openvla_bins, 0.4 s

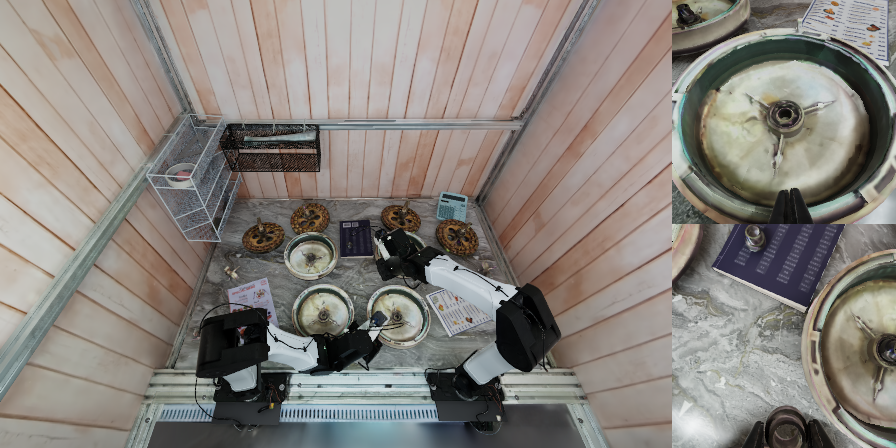R 162 139 906, -19 17 97, 91 -33 24, 23. L 128 321 823, 68 -10 72, 62 59 -51, 0. Camera 907, -2 -64 -77

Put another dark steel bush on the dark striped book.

116 103 153 127 128 127 0 121 117 115 127 128 128 0
